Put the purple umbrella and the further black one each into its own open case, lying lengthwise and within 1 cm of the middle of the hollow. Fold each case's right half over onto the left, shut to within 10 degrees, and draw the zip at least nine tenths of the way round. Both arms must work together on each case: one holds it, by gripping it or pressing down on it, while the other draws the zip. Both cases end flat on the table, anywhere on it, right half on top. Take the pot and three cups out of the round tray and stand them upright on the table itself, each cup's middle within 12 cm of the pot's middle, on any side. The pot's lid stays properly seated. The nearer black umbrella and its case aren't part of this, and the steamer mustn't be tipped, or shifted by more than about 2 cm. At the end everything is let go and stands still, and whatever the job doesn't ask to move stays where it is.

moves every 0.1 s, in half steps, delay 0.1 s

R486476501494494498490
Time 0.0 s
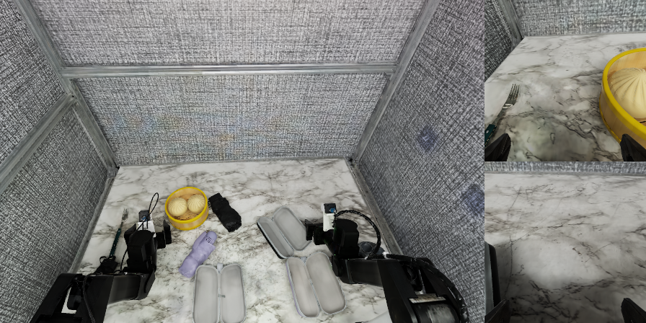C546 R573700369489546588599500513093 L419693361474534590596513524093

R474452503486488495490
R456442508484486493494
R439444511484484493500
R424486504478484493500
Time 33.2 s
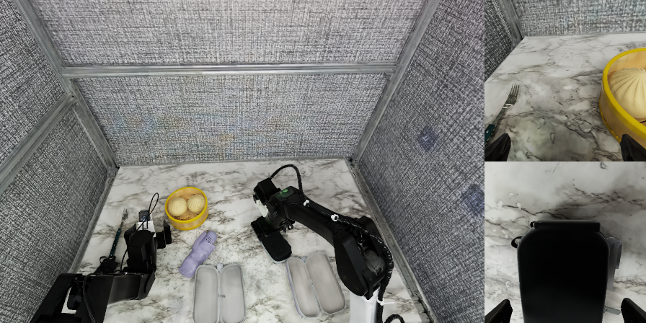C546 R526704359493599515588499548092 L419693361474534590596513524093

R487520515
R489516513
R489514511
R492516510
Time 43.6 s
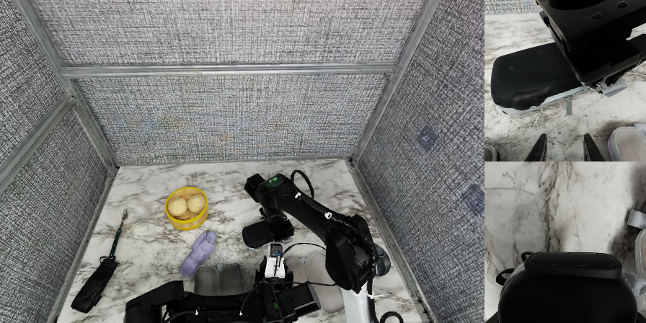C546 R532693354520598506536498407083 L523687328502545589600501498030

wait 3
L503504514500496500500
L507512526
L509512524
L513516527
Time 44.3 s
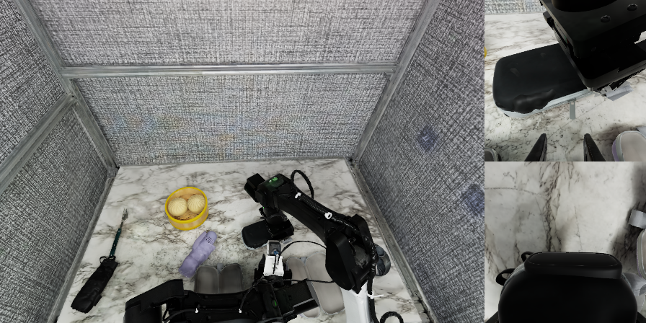C546 R532693354520598506536499407083 L522687330500545590600501500030

L519520523500500500500
L519522523
L519520517
L519518515
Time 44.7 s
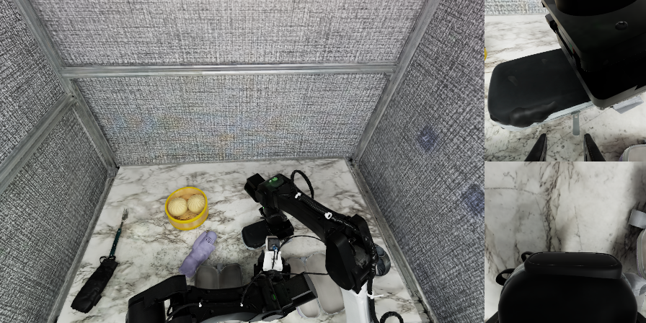C546 R532693354520598506536499407083 L522688333498544590600501501030

L519518515
L519520517
L517524519
L517524515
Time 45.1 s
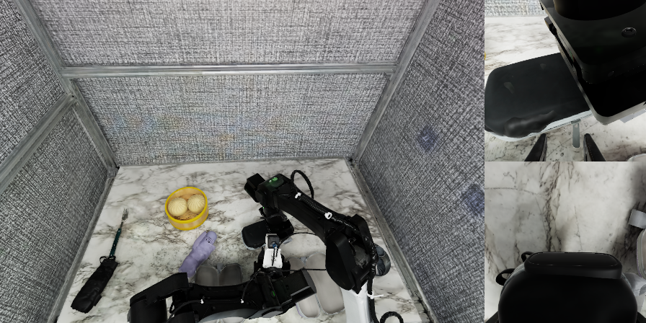C546 R532693354520598506536499407083 L522689336498543590600501502030

L520522509
L518520505
L518520501
L516520501
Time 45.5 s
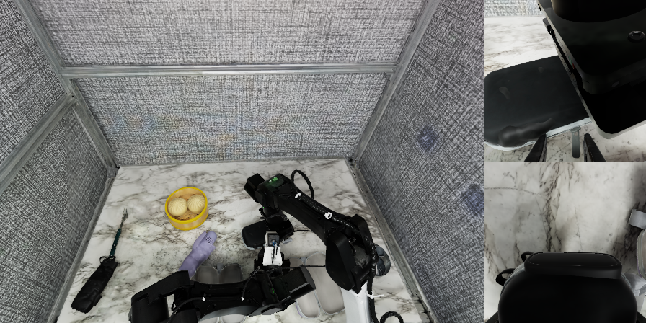C546 R532693354520598506536499407083 L522689337498543590600501502030

L516520501
L516520501
L514516501
L510506500
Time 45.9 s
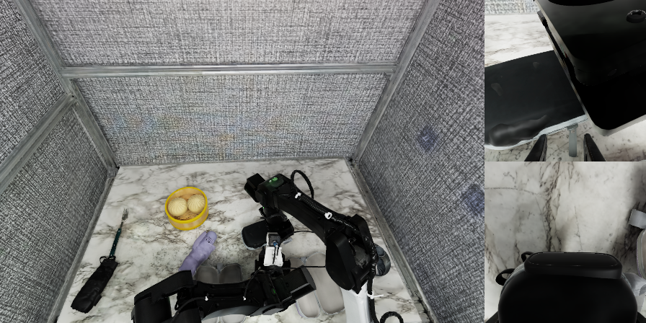C546 R532693354520598506536499407083 L523691337499544590600502501030

L506498500
L504496500
hold
hold
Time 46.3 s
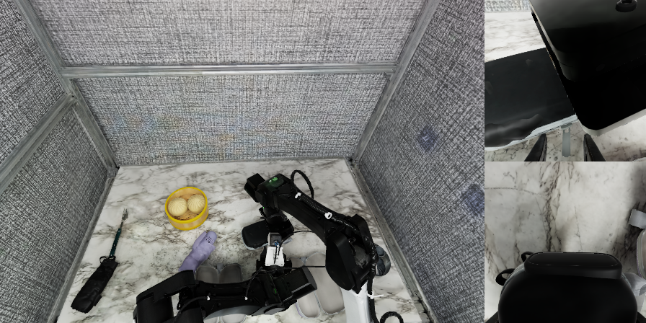C546 R532693354520598506536499407083 L524692337500545589600501500030

hold
hold
L500500500500500500469
L500500500500500502469
L500500500500500500489
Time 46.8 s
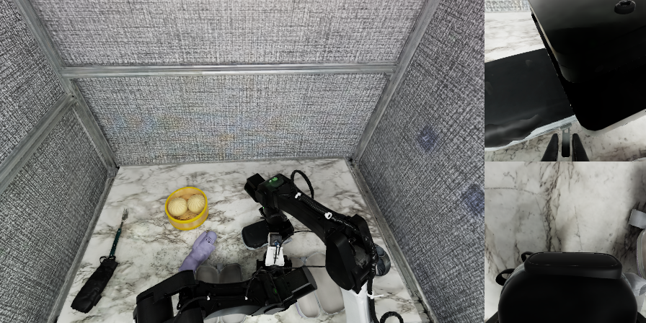C546 R532693354519598506536499407083 L524692337500545589600501500007

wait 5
L488498495
R500500498500498500490 L478500493502502502497
R500500500500496500490 L465500486502504502497
R500500500500492500490 L453498482500508502497
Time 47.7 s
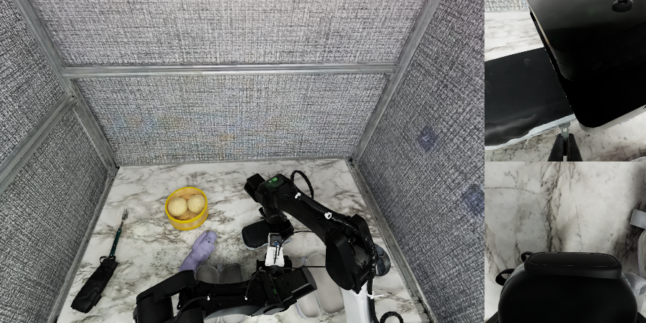C546 R532693354519598506536499407083 L524692337500545590600501499003

R500496504500488500490 L447494477500512502497
R504494508500484498490 L447494477500514500497
R507494520502480498490 L449494483500516500497
R509494526502478498490 L453494488502518500497
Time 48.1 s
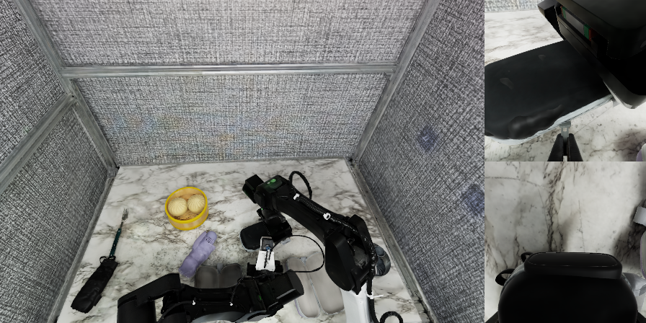C546 R531694354518598507541499409083 L518693334506545589600501492004

R508494538502468498490 L460494496500522500497
R508494546502462498490 L466492504500526500497
R503494552502452496490 L473494513500528498497
R499500552500446496490 L479498517498530498497
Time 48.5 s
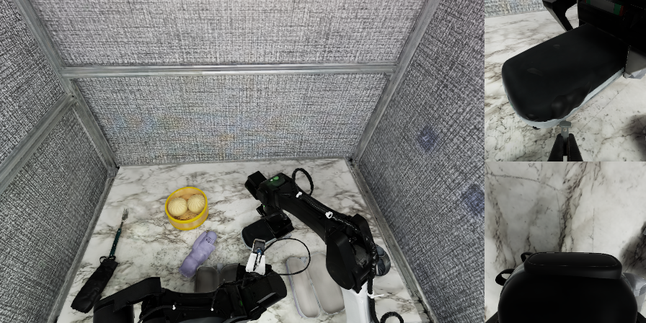C546 R531693358516598510551501414083 L513691332516544588598503481004

R496504550500440494490 L487502519498532498497
R492506546498438494490 L495502520498534498497
R488506543498436494490 L499502520498536498497
R484506541498436496490 L503502520498536498497
